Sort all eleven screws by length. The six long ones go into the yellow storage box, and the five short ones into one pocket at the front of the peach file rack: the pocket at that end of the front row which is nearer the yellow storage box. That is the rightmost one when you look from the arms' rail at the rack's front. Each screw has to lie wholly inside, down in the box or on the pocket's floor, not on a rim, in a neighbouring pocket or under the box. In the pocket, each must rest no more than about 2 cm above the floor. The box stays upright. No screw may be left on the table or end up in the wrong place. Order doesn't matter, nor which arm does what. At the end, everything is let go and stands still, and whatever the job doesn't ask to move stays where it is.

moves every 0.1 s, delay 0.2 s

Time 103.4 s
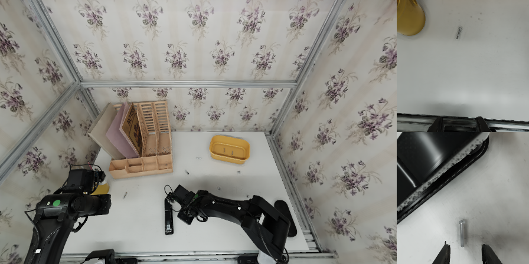C548 R487718315475596514548499588028 L413674309496594533600501509028

R502504495
R502503496
R501502497
R501501498
R501501499
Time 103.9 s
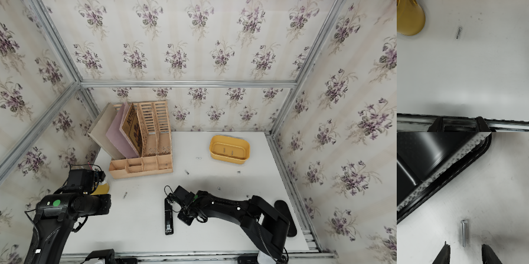C548 R487719314475596514548500588028 L413674309496594533600501509028

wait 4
R499505500
R497510501
R496513501
R495512502
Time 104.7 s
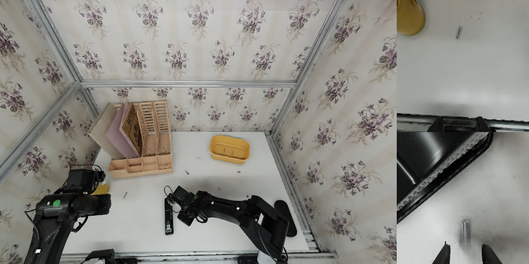C548 R487720314476596513549500587028 L413674309496594533600501509028

R495507502
R495504503502499503500
R495502503502499503495
R495503503502499503495
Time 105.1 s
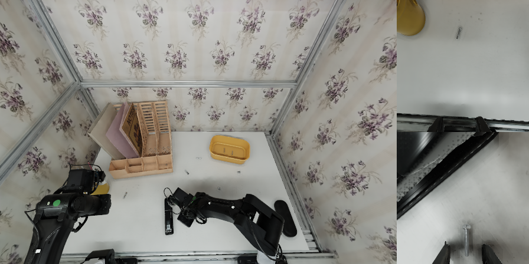C548 R487724313478597512548501587028 L413674309496594533600501509028

R496503502502499502494
R497503502501499501494
R497503501501499501494
R498503501501499501494
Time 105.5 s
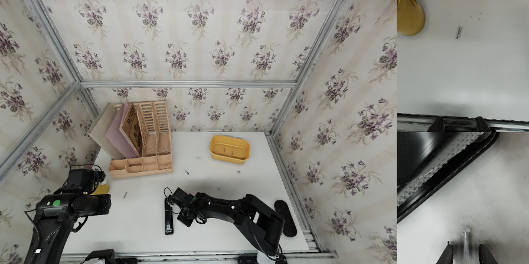C548 R487724314476596513548500587021 L413674309496594533600501509028

R499503501501499500494
R500503500500500500494
R501503500500500499495
R502503500500500499495
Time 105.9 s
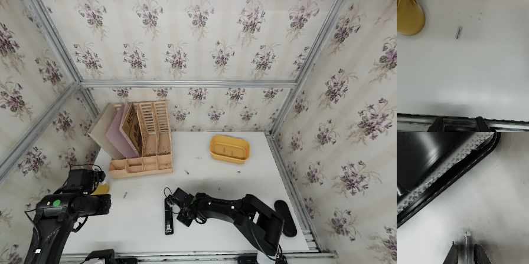C548 R486724314475596513548501588012 L413674309496594533600501509028

R502503499500500499495
R503503500
R503503500
R504503500
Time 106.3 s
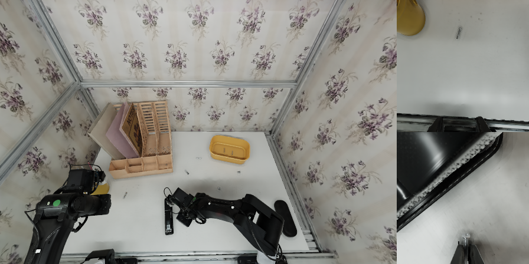C548 R485724314474596513548501588003 L413674309496594533600501509028

R503503500
R503497499500500498507
R504492499
R506479498
R507466497
R506466498
R500468501
R494472505503500504500
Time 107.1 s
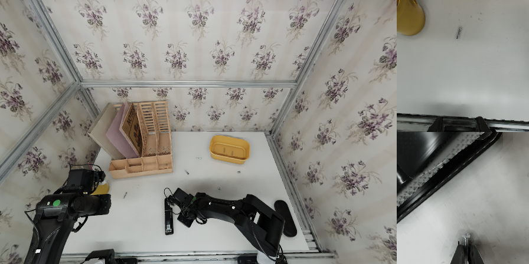C548 R488723313478597511548501588003 L413674309496594533600501509028

R493476506503500504500
R492476506503500505500
R491476507504500505500
R491478507504500505500
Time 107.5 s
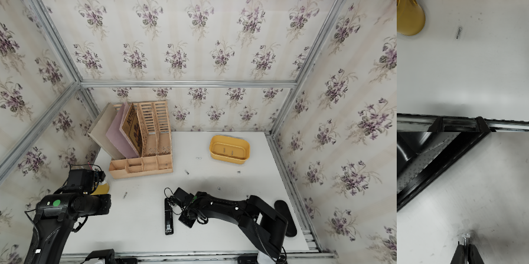C548 R489721312480597510548501588003 L413674309496594533600501509028

R495486505503500504500
R499495502
hold
R501503500
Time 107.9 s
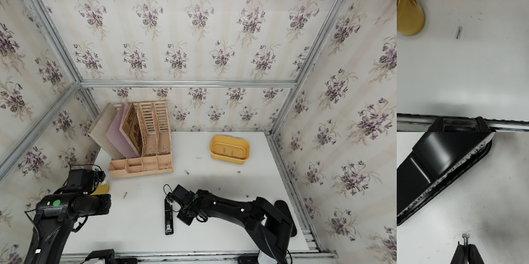C548 R487715313475596513548501588003 L413674309496594533600501509028

R501503500
R501503500
R501503500
R501502500
R501502499
R501502499
R501502499
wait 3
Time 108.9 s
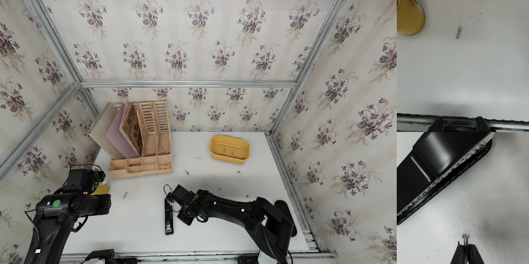C548 R487715313475596513548501588003 L413674309496594533600501509028

hold
R503495506500502500500
R507490512500504500500
R512486524500507500500
R515482534500510500500
R515479541501512501500
R514481542501512502500
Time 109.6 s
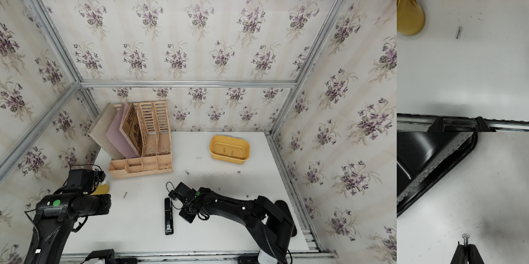C548 R490715317476596514552501585003 L413674309496594533600501509028

R516486540501512501500
R517489539500511500500
R517491539500511500500
R516493539499512500500
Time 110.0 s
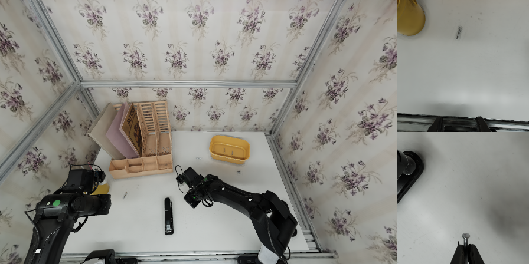C548 R495709331476595520564501577003 L413674309496594533600501509028

R517493539499512500500
R517493539499512500500
R517493540499512500500
R517494540499513501500
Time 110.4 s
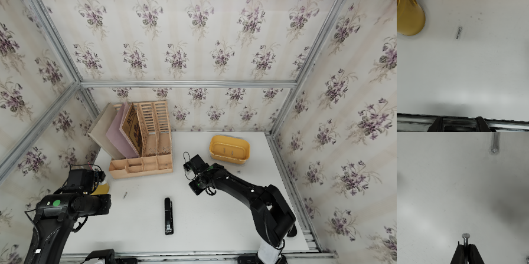C548 R500706344477594524573501568003 L413674309496594533600501509028

R518495540499513501500
R518495539499513501500
R518494539499514502500
R518494539499514502500
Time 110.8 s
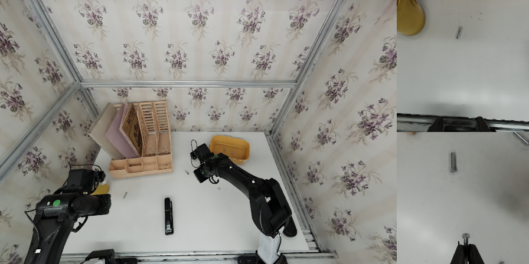C548 R506703358479594528581501558003 L413674309496594533600501509028

R519495539499514502500
R519496539499514502500
R520497538499514502500
R520497538499514503500
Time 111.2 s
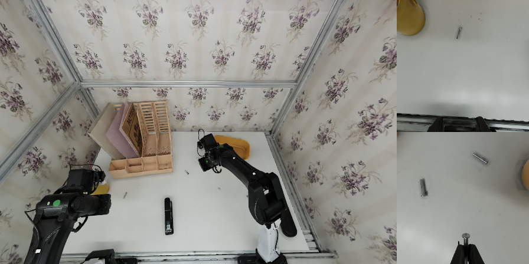C548 R512700371480592533588502547003 L413674309496594533600501509028

R521498538499513503500
R521499539499513503500
R521502539498513503500
R520504538498513504500
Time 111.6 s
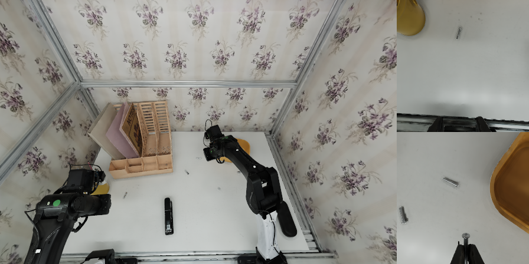C548 R518697385482591537594504535003 L413674309496594533600501509028

R521508536498514504500
R521512535498514504500
R522517534499514505500
R522522533500514505500
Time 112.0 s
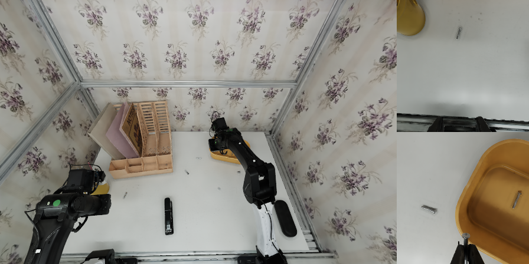C548 R525697398484590541597506523003 L413674309496594533600501509028

R521529528501513505500
R519531528504512505500
R511523523505509504500
R508525518505508503500
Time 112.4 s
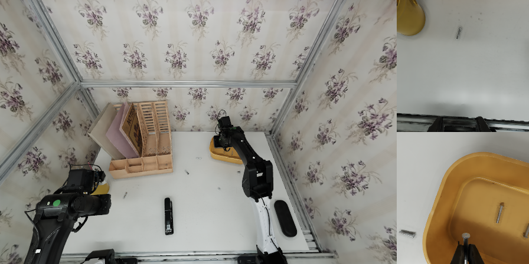C548 R533703407487589543599509510003 L413674309496594533600501509028

R506526516505507503500
R507528514504507502500
R506524514504506502500
R506516513504505502500
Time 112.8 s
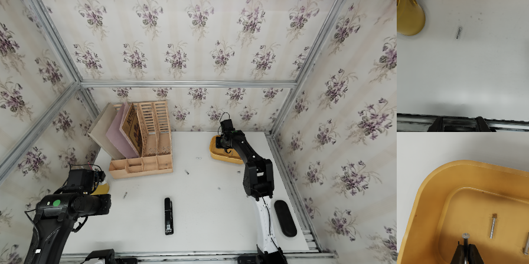C548 R536710411488587547599511504003 L413674309496594533600501509028

R506517510503504501500
R505518507501503501500
R503519506501503501500
R503520506501503501500
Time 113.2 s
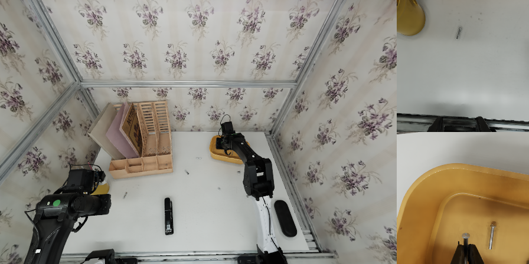C548 R537713413488586550599512502003 L413674309496594533600501509028

R503521505500503501500
R504521505500503501500
R504519504500503501500
R504516503500503501514
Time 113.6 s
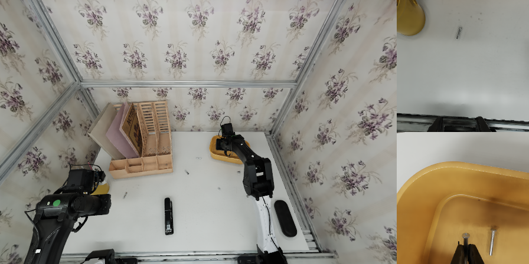C548 R537715413488585552599512502003 L413674309496594533600501509028

R503513503499503501510
R502511504500502501505
R502510504
R502511503
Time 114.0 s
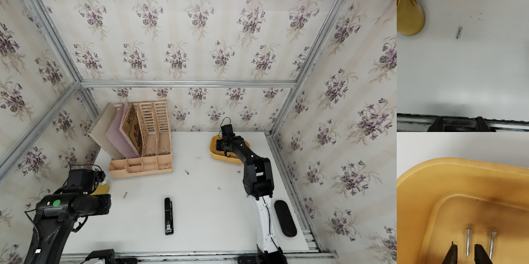C548 R537717414489585552599513501014 L413674309496594533600501509028

R502510502
R502507501
R501502501
hold
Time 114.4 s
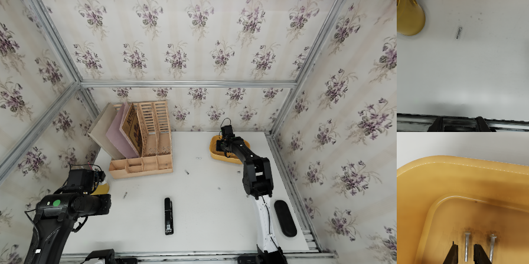C548 R538720414489585552599513500013 L413674309496594533600501509028

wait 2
R499490499
R498482498500499500500
R494470492500496501500
R489457487500493502500
R483447481501489503500
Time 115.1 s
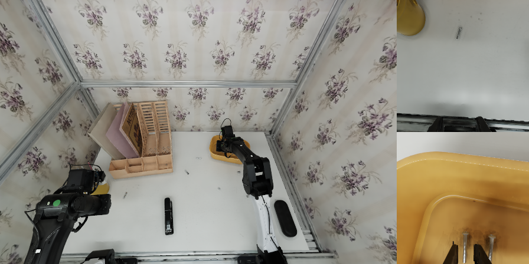C548 R538720414489585551599513499013 L413674309496594533600501509028

R478438477503487504500
R470441473503484504531
R463453467502482504531
R457468464501481503517
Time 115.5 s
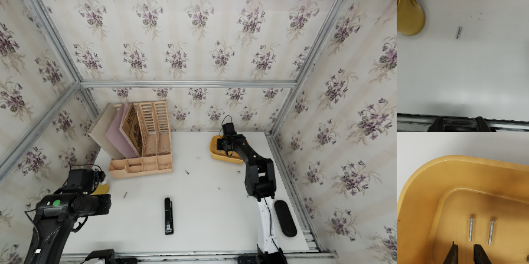C548 R536711410485585550599515504020 L413674309496594533600501509028

R455477462500481503500
R455480465501482503500
R455479469503483503500
R455479471505483503500
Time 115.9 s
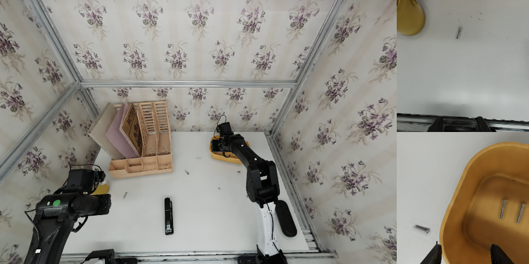C548 R525705401476585547597518518044 L413674309496594533600501509028

R454478473506484503500
R453479474507484504500
R454480475507484504500
R454481475507484504500
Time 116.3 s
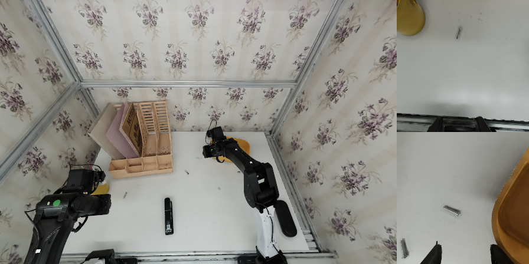C548 R513705392469585543593518531044 L413674309496594533600501509028

R455481475508485505500
R454480475508485505500
R454480475508485505500
R453479476509484506500
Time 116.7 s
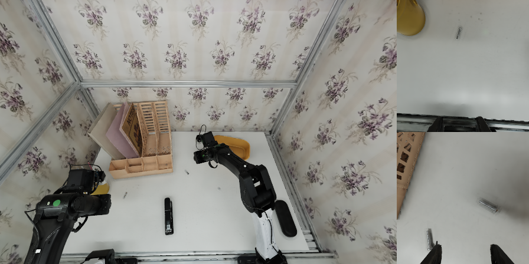C548 R500706384462583540588519544044 L413674309496594533600501509028

R455480475508484506500
R455481475508485506500
R454481475508485506500
R454482475509485506500
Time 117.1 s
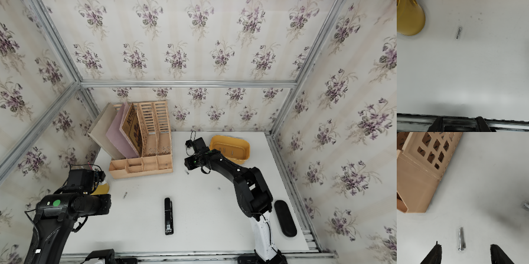C548 R488707377455581538581519555044 L413674309496594533600501509028

R454485474508485506500
R455487475508485506500
R455489475508485505500
R455494475507485505500
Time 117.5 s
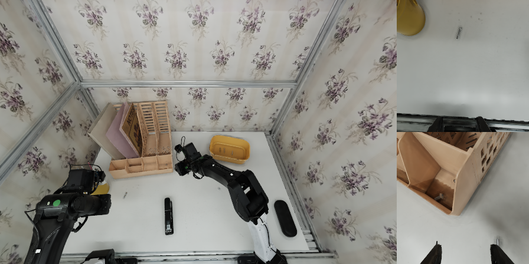C548 R474707370448577536573518566044 L413674309496594533600501509028

R455499475507485504500
R454504475506485504500
R454504476506486504500
R452500478507486505500
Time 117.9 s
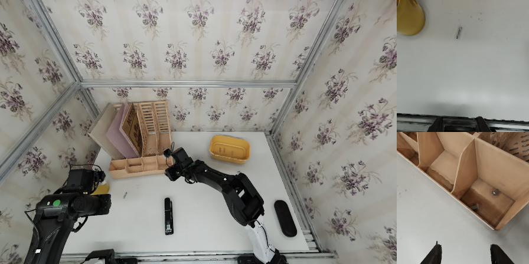C548 R462706363441573534564517575044 L413674309496594533600501509028

R451494480508486506500
R450492480509486507500
R450493480509486507500
R450495479509486507500
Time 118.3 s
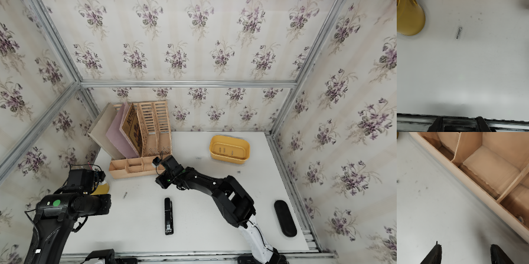C548 R450711356437571530555514582044 L413674309496594533600501509028

R450496479509486507500
R451496478509486507500
R451495478509486507500
R451495478509487507500
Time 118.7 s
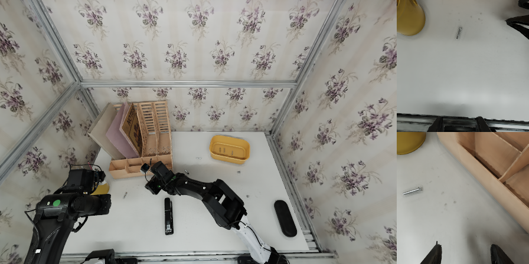C548 R436714350431567527545511589044 L413674309496594533600501509028

R453495479509487507500
R465494484507490505500
R470495486506491505500
R473495488506492504500
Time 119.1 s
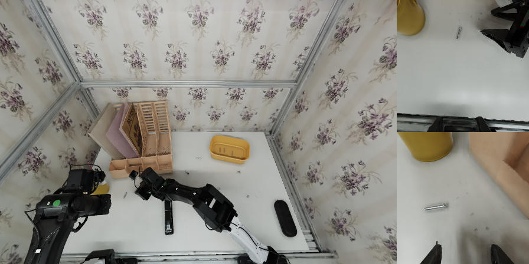C548 R423716344425562523535507594044 L413674309496594533600501509028

R473495489506492505500
R475496487505492504500
R481495488504493503500
R483494490503494503500
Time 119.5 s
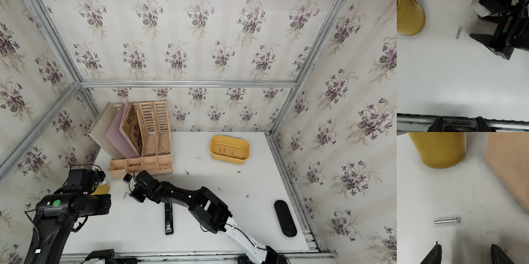C548 R417718342423560522530504595044 L413674309496594533600501509028

R485494492503495503500
R485496492503495503500
R485499491503495503500
R485499491503495503500
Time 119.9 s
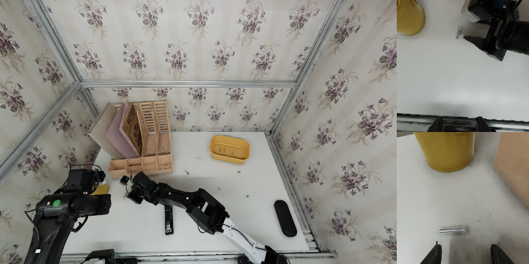C548 R414719341422559521528502596044 L413674309496594533600501509028

R484497491503495503500
R486494492503495503500
R489491493503496503500
R491491493502496502500
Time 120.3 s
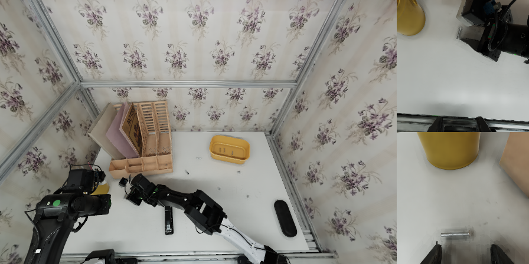C548 R411722340422558521527502596044 L413674309496594533600501509028

R492491494502496502500
R492491494502496502500
R493493493502496502500
R494495493501497502500
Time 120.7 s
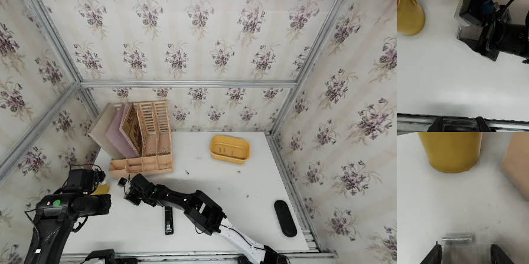C548 R410721340421558521526501596044 L413674309496594533600501509028

R496497494
R497497497
R498498500
R500498502
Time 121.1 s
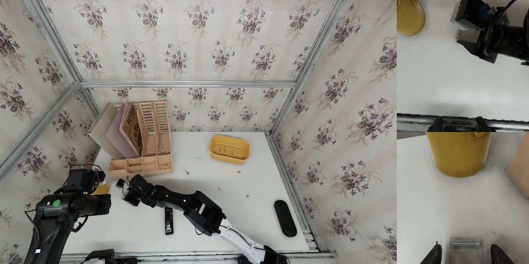C548 R409720338420557519524501597044 L413674309496594533600501509028

R500498502
hold
hold
hold
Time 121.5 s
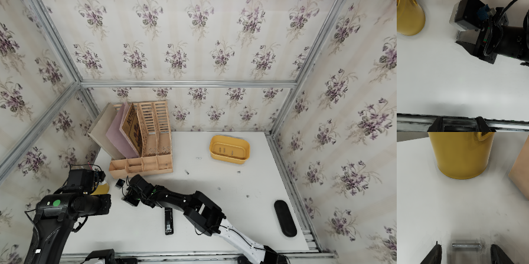C548 R409719338419556519523501597044 L413674309496594533600501509028

R497505502
R494509502500502499500
R493511502
R496513501499502498500
R498514500499502498500
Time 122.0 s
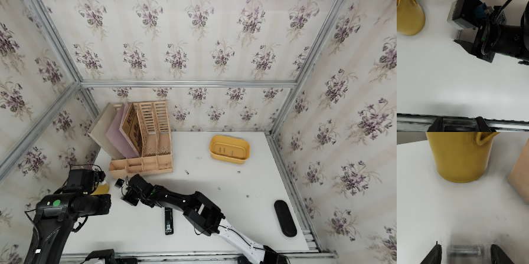C548 R407720339418555519523500597044 L413674309496594533600501509028

R500512499499502498500
R501512499499502498500
R501512499499502498500
R501513499499502498500
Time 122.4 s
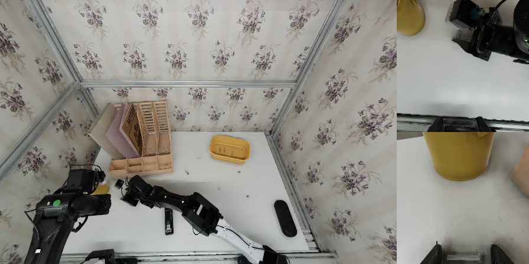C548 R406723339419555519523500597044 L413674309496594533600501509028

R501513499499502498500
R502513498499502497500
R502513498499502497500
R503513498498502497500
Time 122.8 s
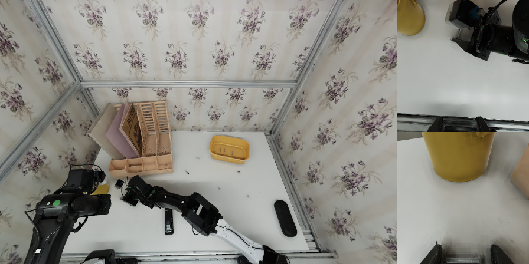C548 R405723339418554520523500597044 L413674309496594533600501509028

R503513498498502497500
R503513497498502497500
R503512497498502497500
R503512497498501497500
R503512498498501497500
